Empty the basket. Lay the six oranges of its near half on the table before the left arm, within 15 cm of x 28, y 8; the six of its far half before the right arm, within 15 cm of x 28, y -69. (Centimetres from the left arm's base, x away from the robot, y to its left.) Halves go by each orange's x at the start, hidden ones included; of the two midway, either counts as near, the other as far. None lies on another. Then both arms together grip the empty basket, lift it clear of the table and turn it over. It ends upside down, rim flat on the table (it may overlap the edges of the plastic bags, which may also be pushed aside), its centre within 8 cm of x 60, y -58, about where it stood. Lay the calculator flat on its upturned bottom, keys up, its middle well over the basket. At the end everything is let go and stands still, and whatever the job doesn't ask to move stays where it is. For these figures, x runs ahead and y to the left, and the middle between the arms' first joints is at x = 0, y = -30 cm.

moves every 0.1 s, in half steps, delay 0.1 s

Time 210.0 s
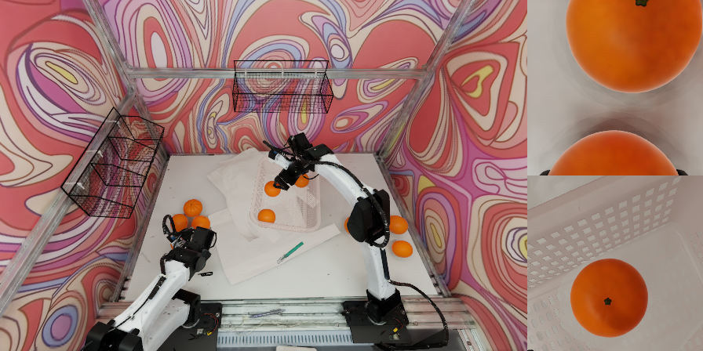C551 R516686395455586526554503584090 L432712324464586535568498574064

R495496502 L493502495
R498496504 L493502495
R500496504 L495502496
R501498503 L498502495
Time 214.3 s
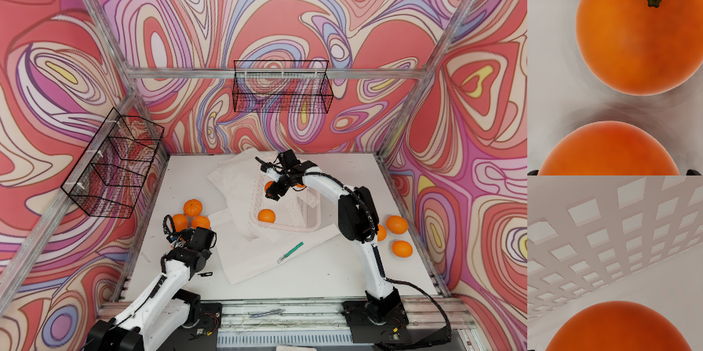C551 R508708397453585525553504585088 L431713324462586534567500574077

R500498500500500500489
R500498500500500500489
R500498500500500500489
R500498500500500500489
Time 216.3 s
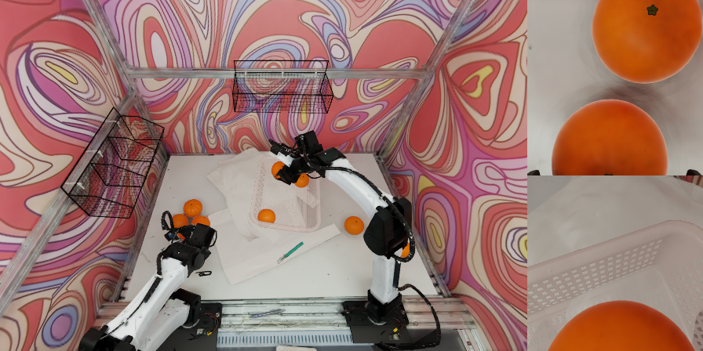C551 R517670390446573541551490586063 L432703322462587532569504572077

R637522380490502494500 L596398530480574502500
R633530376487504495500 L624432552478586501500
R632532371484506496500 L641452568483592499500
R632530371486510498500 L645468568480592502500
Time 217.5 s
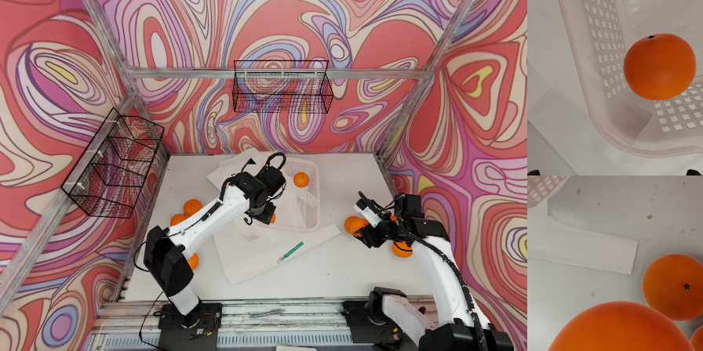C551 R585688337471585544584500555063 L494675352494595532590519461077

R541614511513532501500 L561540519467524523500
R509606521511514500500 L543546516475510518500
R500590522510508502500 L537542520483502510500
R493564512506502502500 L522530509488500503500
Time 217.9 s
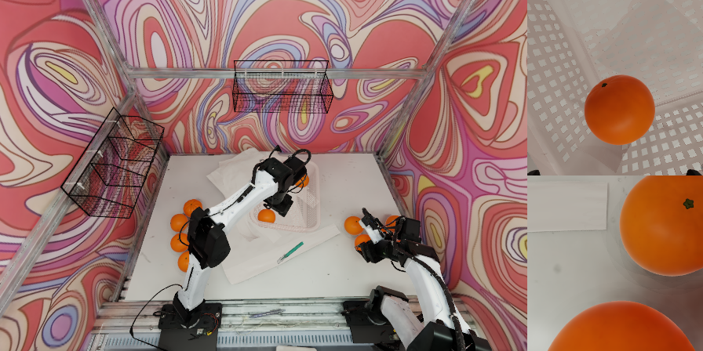C551 R591708333478586547591502541063 L507680360489597523583522449077

R488548497500500504500 L511518500491500501500
R491526496 L501510492492500499500
R494510500 L503508493494500500500
R495504502 L503508493494500498500
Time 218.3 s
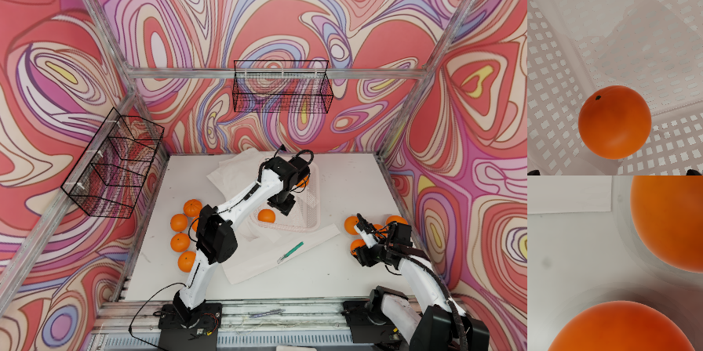C551 R590716332477586544591503541063 L508682361487597522583522448077

R496502500 L505508493494500498500
R494504498 L504508495494500498500
R494504498 L504508495
R494504498 L502506496
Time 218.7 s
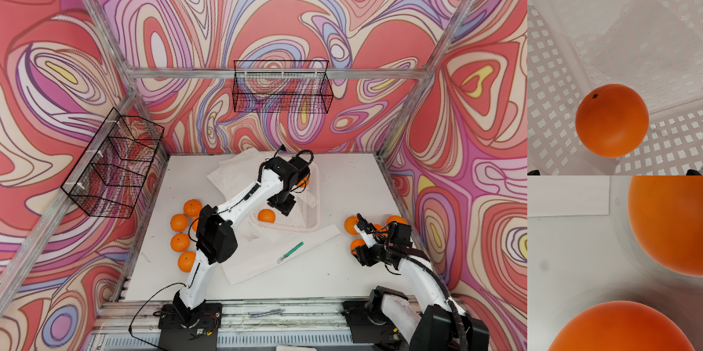C551 R590716332477586545591503541063 L509682361488597520583521448077

R496500500 L501506498
R496498500 L500504500
R496496500 L499504502
hold
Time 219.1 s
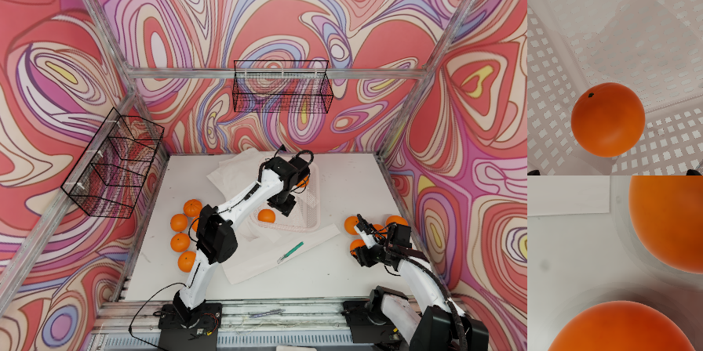C551 R590717332476586546591504540063 L509683360489598519583520448077

hold
hold
L499496502
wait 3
R501502498500500500515 L502518520508504497500
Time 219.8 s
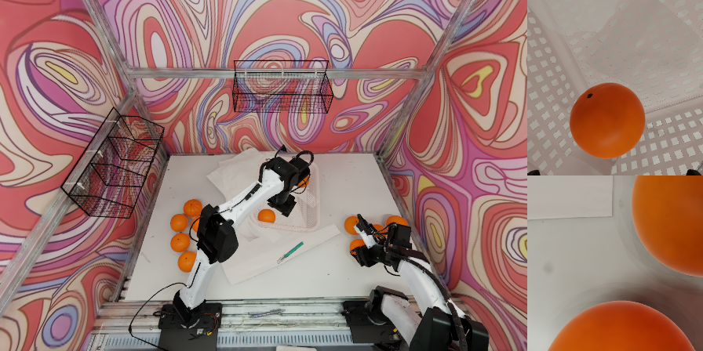C551 R589716332476585546591504541063 L509683360488598519583520448077

R501502498500500500515 L507538540516506494500
R501502498500500500510 L499562539513506495500
L492562540513504495500
L487546536514502493500
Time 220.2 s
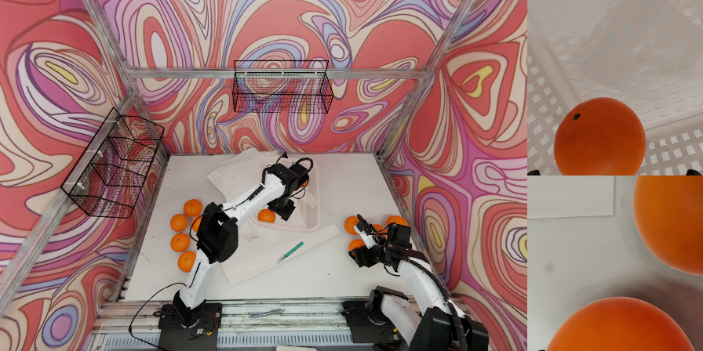C551 R589717332476585546591504541077 L509693361486598517581521446077

L489536530514502493500
L491526522513502495500
L492522518510500496500
L487514510507500499500
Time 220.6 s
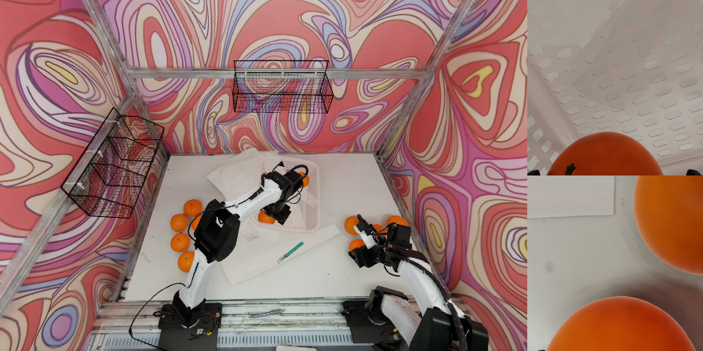C551 R589717332476585546591504541077 L506703363486598517581521445077

L481508503504498500500
L484500502
L486492503
L489486506
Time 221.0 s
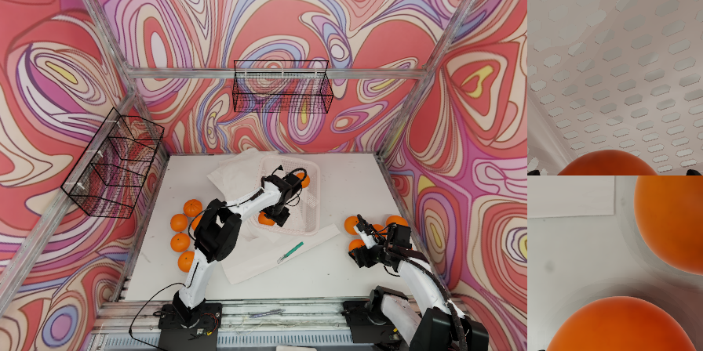C551 R589717332476585546591504541077 L506707363486598517581521446077

L489484506
L487484505
L487484505
L490486504
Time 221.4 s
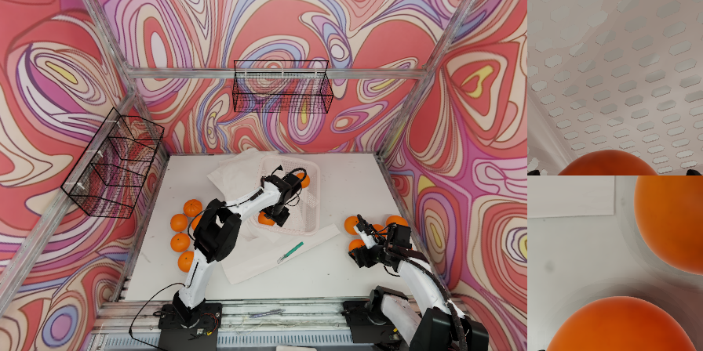C551 R589717332476585546591504541077 L505707363487598518582521446077

L494490504
L497496501
hold
hold
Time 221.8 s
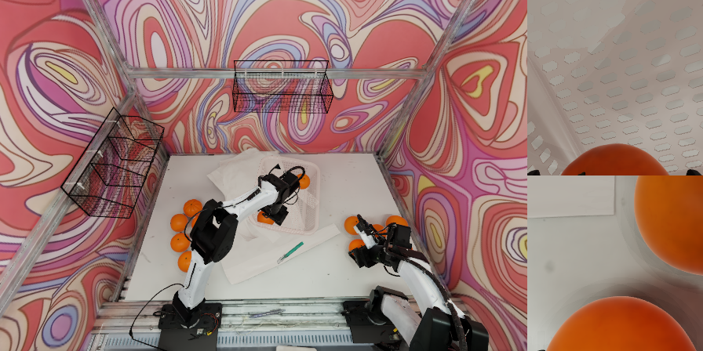C551 R589717332476585546591504541077 L504705364487597519582522447077

hold
R500500500500500500510 L501502498499500502494
R500500500500500500510 L501502498499500502494
R500500500500500500505 L502502501500500500489
L502502501500500500489
L504502502500500500489
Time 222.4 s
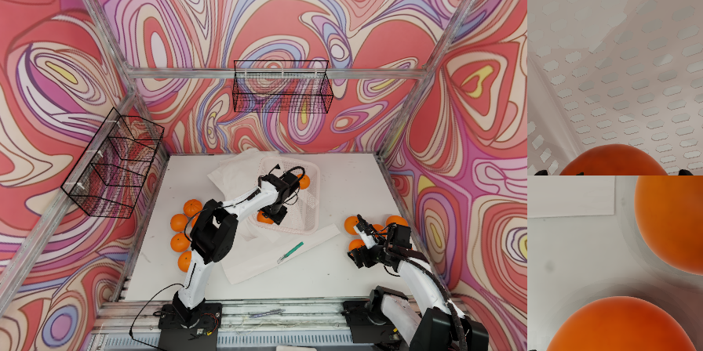C551 R589717332476585546591504541086 L504705364486597520582522447066

L503502499500500500489
L503502499500500500489
L502502501500500500489
L502500501500500500494
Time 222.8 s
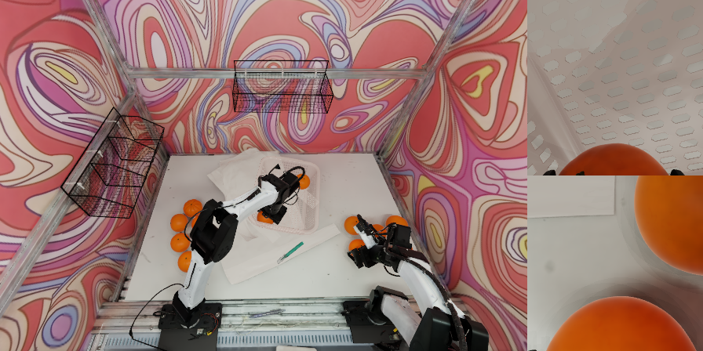C551 R589717332476585546591504541086 L504705364486597520582522447060

L502500501500500500494
R494480478490496502500 L502474494502498496494
R490460457483492504500 L503446488505496493504
R497418460480492500500 L507404483512496488500
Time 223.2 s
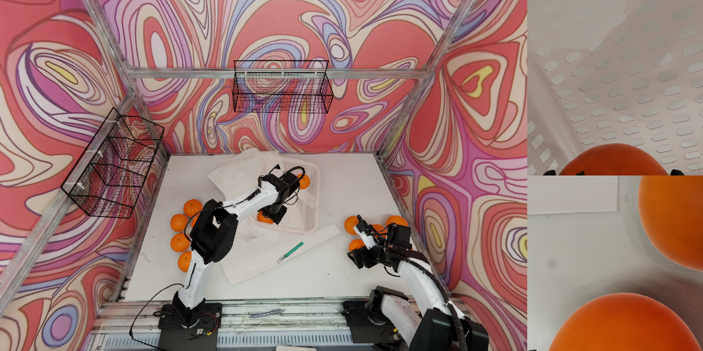C551 R589716331475586544591505542086 L504705364486597519582522447060

R508384471481494494500 L513366479519496482500
R496370516484486482500 L516330477524496473500
R483374551484480471500 L515316476528494470500
R449404600490474461500 L479338467522488474500
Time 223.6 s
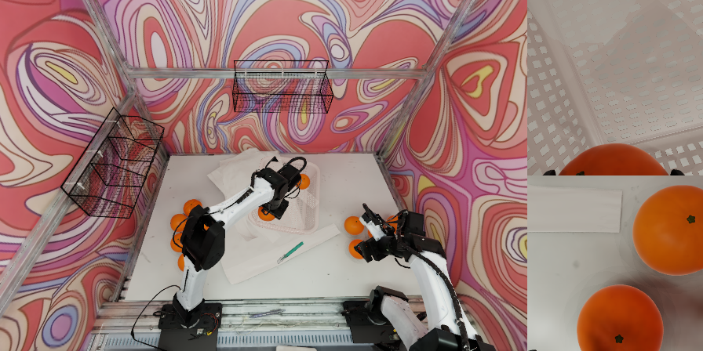C551 R588696333476587543588500548086 L506686361495596528584519449060

R436430636499478456500 L446366458515482480500
R426454636504488454500 L401436452503476493500
R425456638511498453500 L374492454496472500500
R426456634517508455500 L343548451485464511500
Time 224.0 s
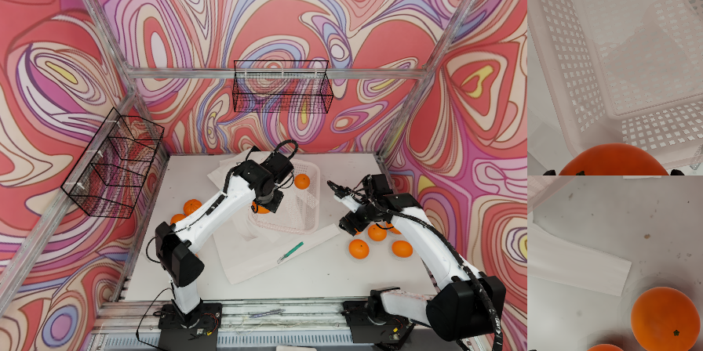C551 R576687349483593534575490565086 L501666356504593538588514455060

R428458630519516456500 L338570451479460515500
R429460628522522457500 L350574461482458512500
R427460628526526459500 L358572471485456509500
R422466630531526467500 L372586485491458505500
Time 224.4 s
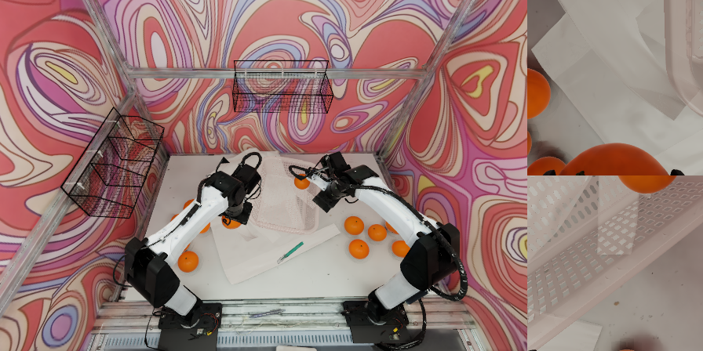C551 R556681373501591541568469566086 L471677347488596524595518474060

R418474633535528474500 L385602499497462501500
R425498620533524484500 L414620507502474501500
R431516608530518491500 L439626516504486500500
R455538572518512493500 L467612516507496499500
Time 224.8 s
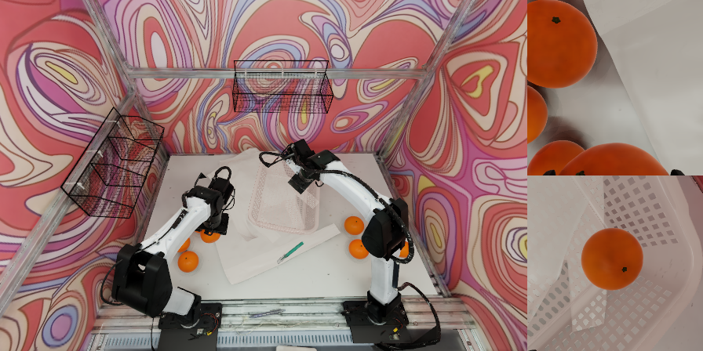C551 R541678391512584553568455557086 L452693343480597513597521493060

R467544553512506497500 L478598517507498499500
R484530528506504496500 L487574505500498500500
R495512513504504495500 L489558491495496502500
R499502508504504495500 L492532492
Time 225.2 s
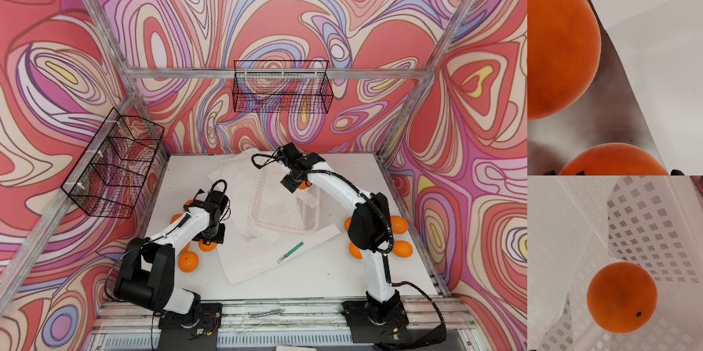C551 R535687399515583554568452555086 L447710341479597510597522495060

R499500508504504495500 L493518495
R499500508504504495500 L496510500
R499500508504504495500 L494510500
R499500508504504495500 L494510498
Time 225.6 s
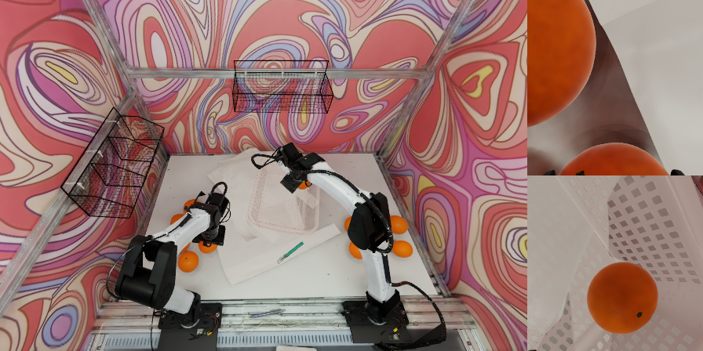C551 R535687399515583554568452555086 L447712341478597510597522495060

R499500508504504495500 L495510496
R500500506503504497500 L497506497
R500500504
hold
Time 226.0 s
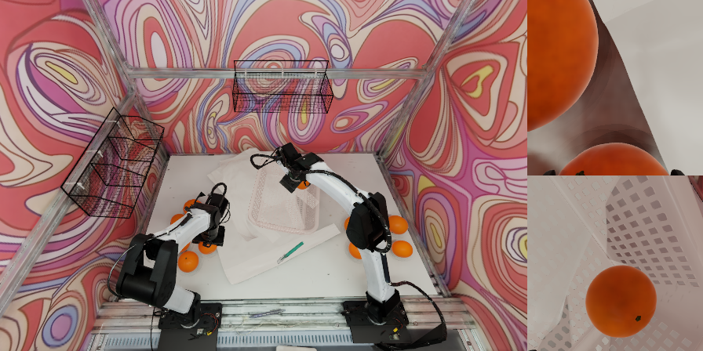C551 R535687399516582555568450554086 L446713340478597509597523496060

hold
hold
hold
hold
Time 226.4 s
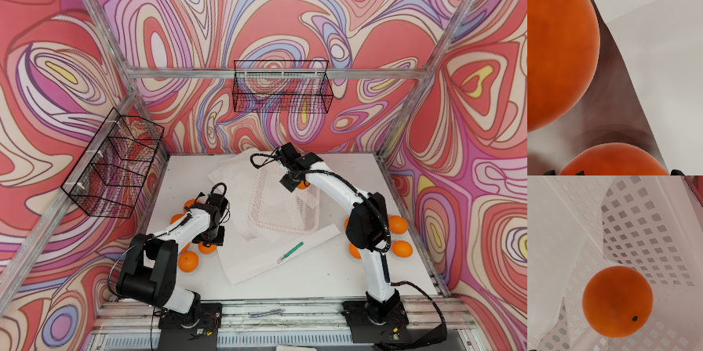C551 R535687400517581556568449553087 L446713340478597509597523496060

hold
R501524518501506507500 L500500500500500500515
R503546538504512517500 L501500498500500500515
R511564550504514517500 L501500498500500500510
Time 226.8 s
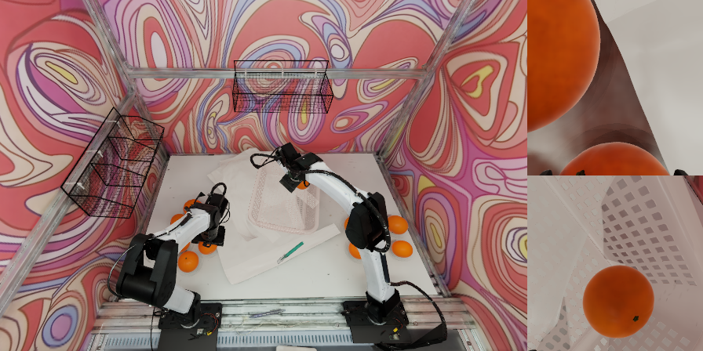C551 R535688400517581556569450552087 L446713340478597509597523496069

R520574552502512516500
R532572544502508510500
R530564537501502507500
R523554527
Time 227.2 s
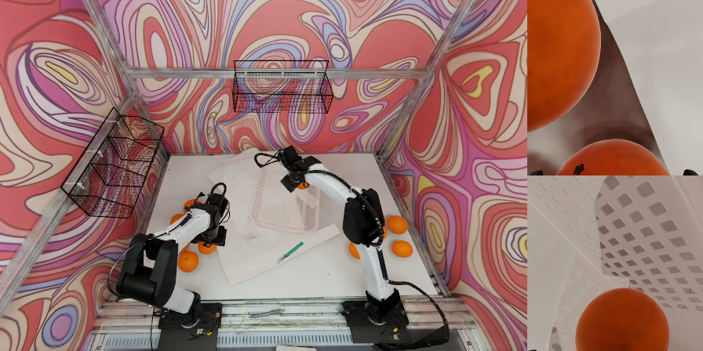C551 R538698406517582555574453547087 L446713340478597509597523496074

R517546522503498503500
R517542511499498502500
R520538504496500498500
R517528501
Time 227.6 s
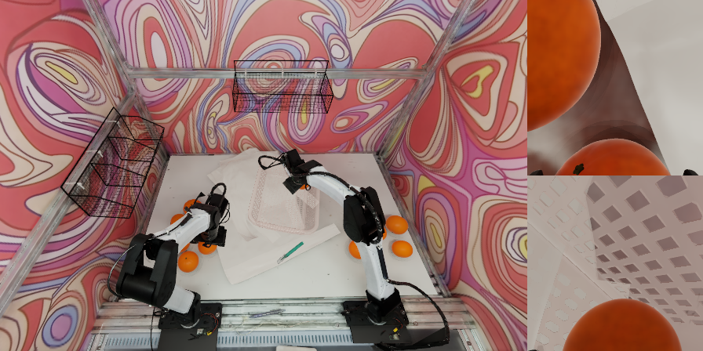C551 R541704408517582555575453546087 L446713340478597509597523496074

R514522502
R512518503
R512516503
R512516503
R512516503
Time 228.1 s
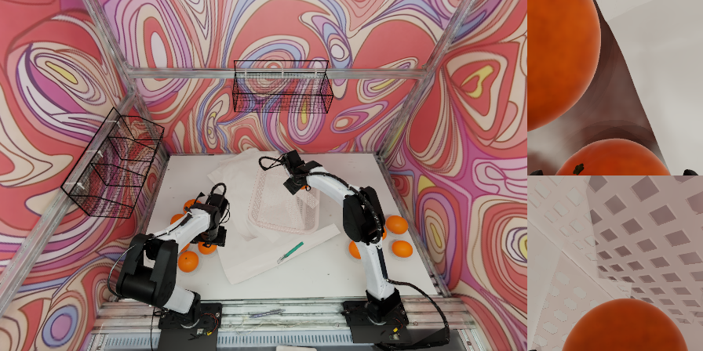C551 R541705408518582554575453546087 L446713340478597509597523496074

R510514502
R504510500
R498504499
R496500498
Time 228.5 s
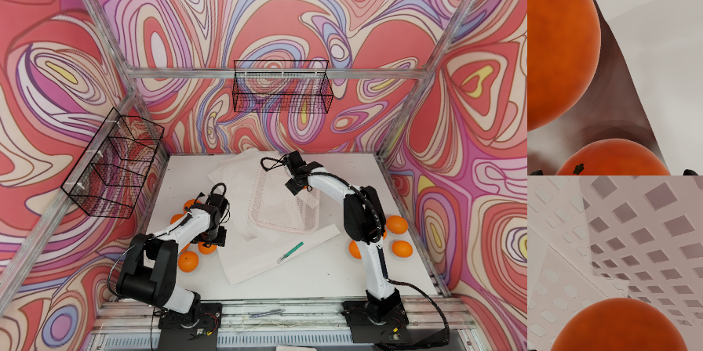C551 R543707408518582554575453547087 L446713340478597509597523496074

hold
hold
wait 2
R498498499500500500494
R498498499500500500494
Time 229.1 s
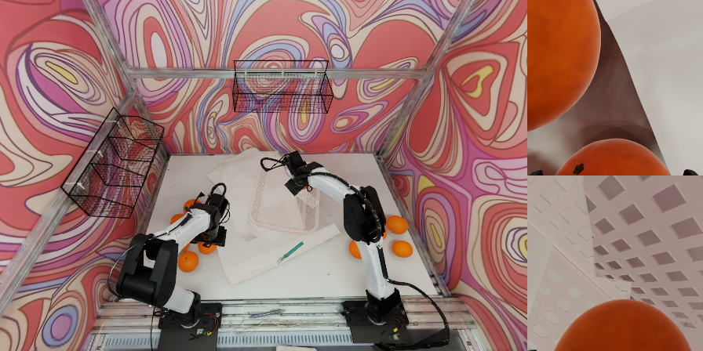C551 R543707408518583554575453547086 L446713340478597509597523496074

R498498499500500500489
R500498500500500500489
R500498500500500500489
R500498500500500500489
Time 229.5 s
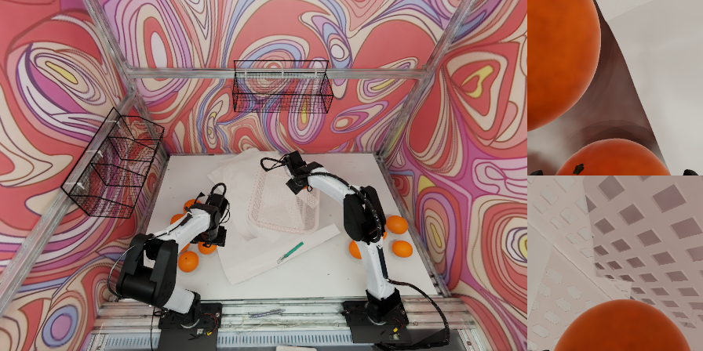C551 R543707408518583554575453547071 L446713340478597509597523496074

R500498500500500500489
R500498500500500500489
R500498500500500500489
R500498500500500500489
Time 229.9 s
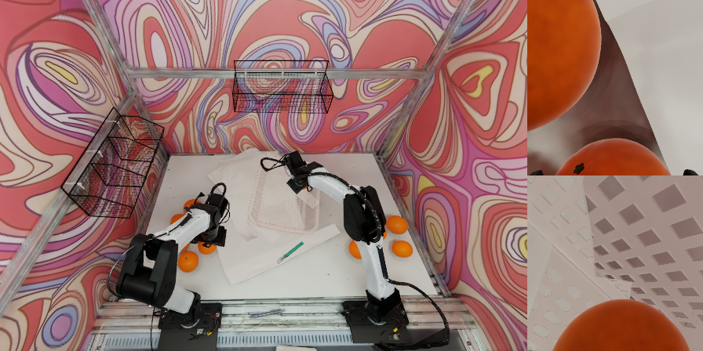C551 R543707408518583554575453547062 L446713340478597509597523496074

R500498500500500500494
R500498500500500500494
R495474487500502500494 L504472480492500499500
R490450476502506501504 L508442460483498499500
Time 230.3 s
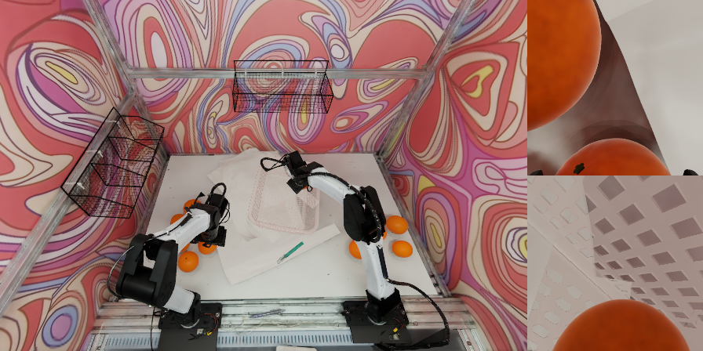C551 R543707408518583554575453547062 L446713340478597509597523496074

R482416464505508504500 L525398471483510489500
R471382455508508506500 L543368490487520479500
R453342448512502512500 L568370546509544458500
R443314445516498518500 L585382586527566442500
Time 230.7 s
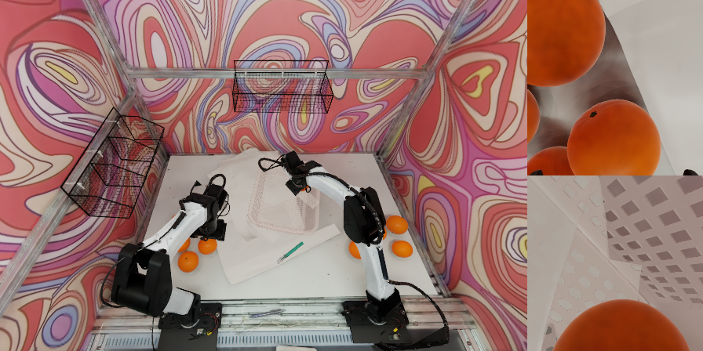C551 R540702403518584551575455548062 L449698341484598510598517493074

R465316433517486520500 L578420598538578440500
R491336418513476521500 L567442604547582446500
R542396396503468519500 L560458599556584454500
R570446384496464514500 L559458601566584461500
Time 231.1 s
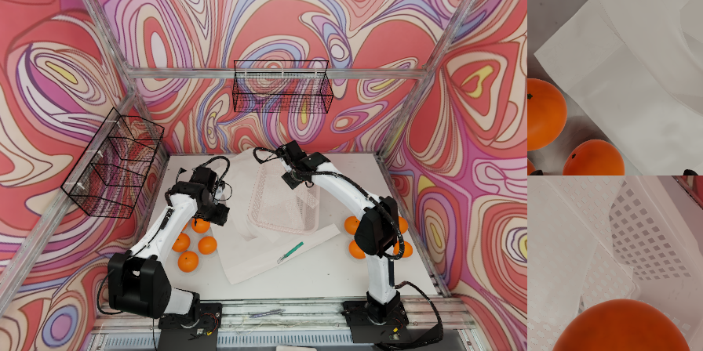C551 R533680396508581558576458549062 L456687352509597523595498469074

R601496373486466507500 L555462595571582469500
R612514378484470506500 L553462590576582474500
R612522373484474508500 L550458586582580480500
R613526365481476509500 L549454584585578484500
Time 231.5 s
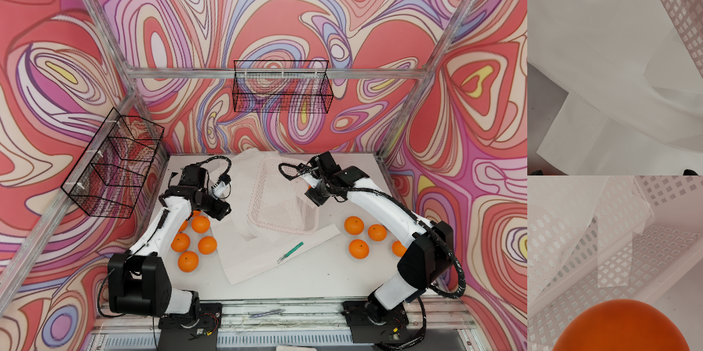C551 R553678371498587549569466564062 L462684364537583541575499434074

R609524366484482513500 L548454581588578487500
R608526363485488515500 L547454578591576490500
R603530363489498517500 L543460572591574495500
R599532364490506520500 L542460565592572498500
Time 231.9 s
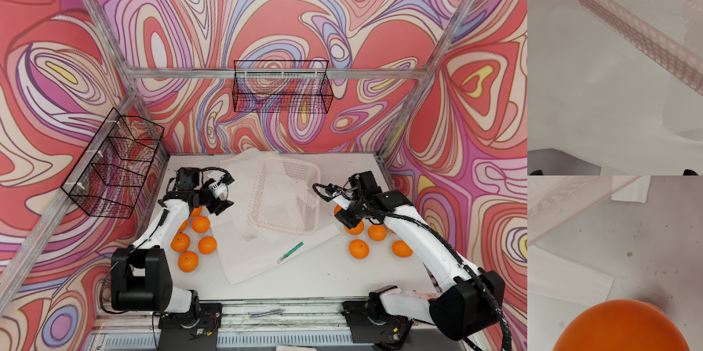C551 R574683350492591541569475568062 L466682374556564552551523417074

R597532374496520520500 L543454564595570501500
R597530383501532522500 L542452559597568502500
R604540412515548515500 L541458552598568504500
R610548440527558509500 L542464546598566504500
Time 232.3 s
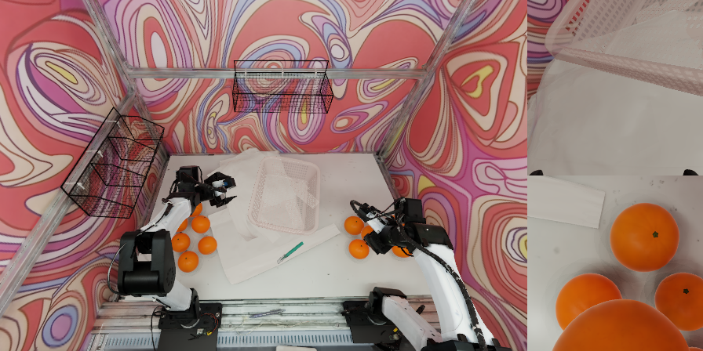C551 R595688331494590543584482551062 L470680382571545554526555421074

R589576470524546504500 L540470539597564506500
R573590496523534497500 L542472535596564504500
R542594513514514497500 L541474530594560503500
R526584520511506494500 L540478528590558503500
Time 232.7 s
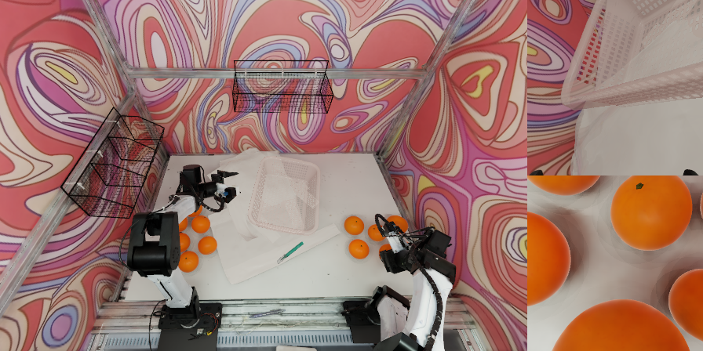C551 R610703321506588547596483521062 L475682388584528546504581442074

R515558521510500496500 L538486518580552501500
R509546515507500499500 L538492514572548500500
R502522510506500500500 L534500506560544497500
R497508503504500502500 L537506500551540498500
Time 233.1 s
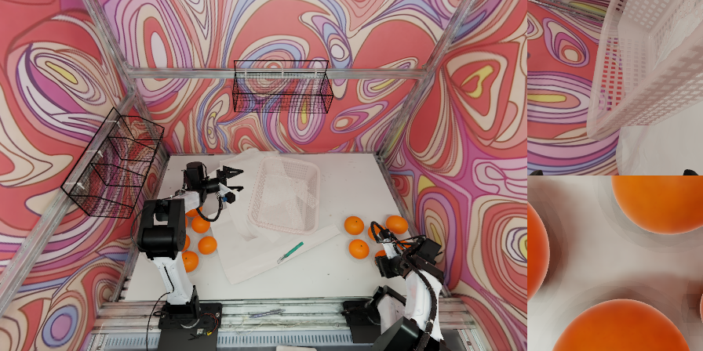C551 R611715321505589546597484520062 L478683393591518537494595468074

R494506498 L532512501534530497500
R493506497 L525516502519522495500
R493506497 L517512501512516497500
R493506497 L513504499510512498500
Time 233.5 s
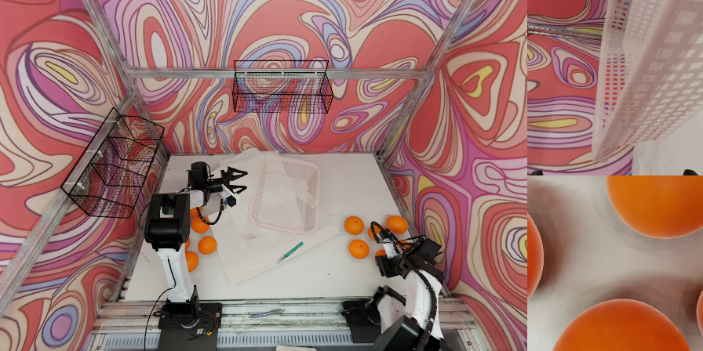C551 R611715322506588547597483519062 L482686394595513528491598484074

R493506497 L512496498508512497500
R493506497 L512496498508512497500
R493506497 L510496498506512496500
R493504497 L510498496506510496500
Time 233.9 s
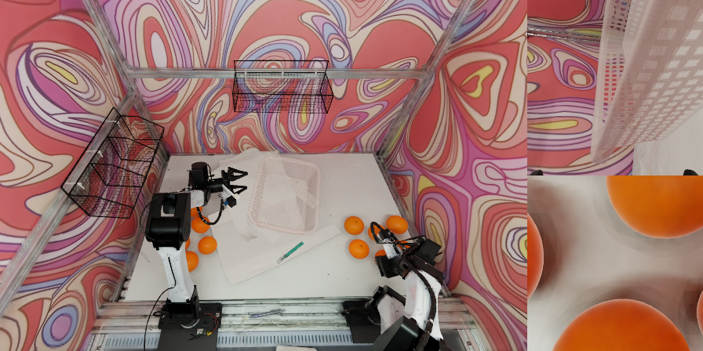C551 R611715322506588548597483519062 L482686394595513528491599486074

R493504497 L509500495503508497500
R494504498 L506502496503506497500
R494504498
R494504498
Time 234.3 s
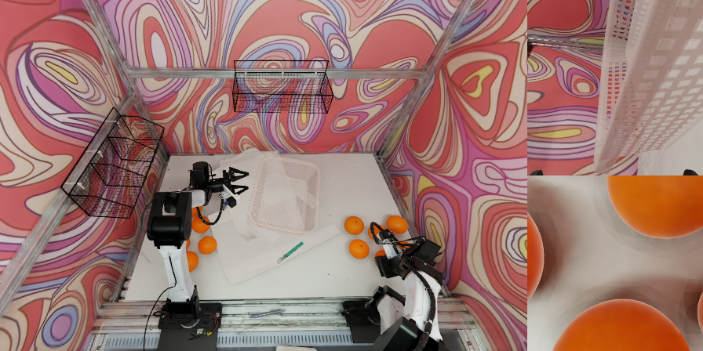C551 R611715322506587548597482519062 L483686394596511524492599487074

R494504498
R494504498
R495502496
R497502497
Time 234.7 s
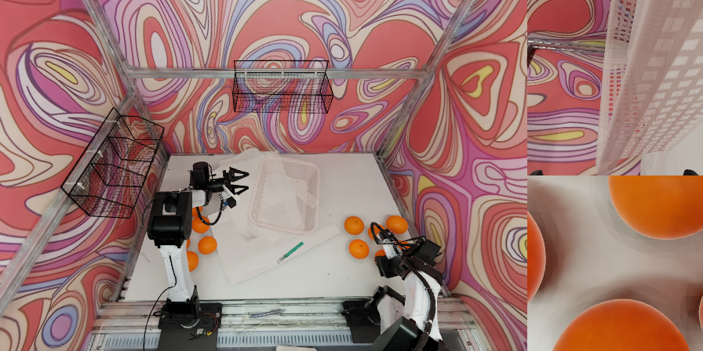C551 R611715322506587548597483519062 L483686393597510523492599489074

R497502497
R497502497
R497502497
R497502497
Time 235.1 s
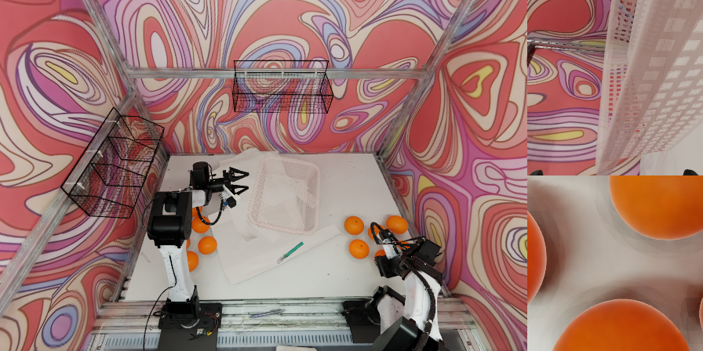C551 R611715322506587549597483519062 L483686393597510523493599488074

R497502497
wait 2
R494502493497500503515 L499500502499498502494
R488502486493500506515 L499500502499498502494
R477478477490498509510 L499500502499500502490
R474446478492496508500 L499500502499500502493
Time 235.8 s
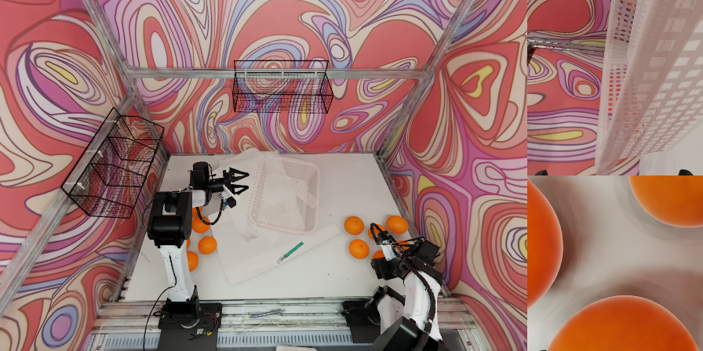C551 R608717319501590544597489520076 L483686393597510523493599488067

R479384504509486499500
R484336528524476490500
R482330579549452475500
R476346618569434466500
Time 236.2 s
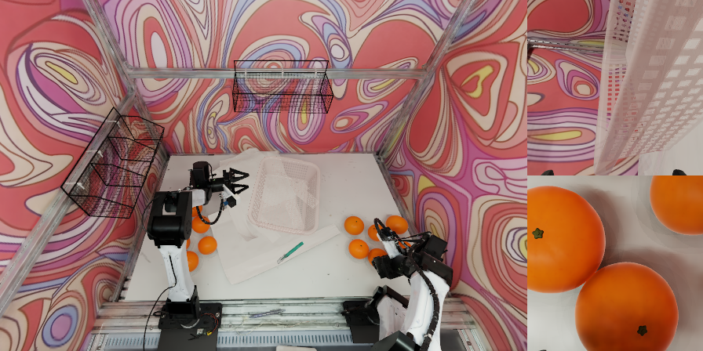C551 R604702319497589546596490527076 L483686394597511523492599488062

R463390634576424465500
R463402645585422462500
R457410649590422462500
R448418645594422463500
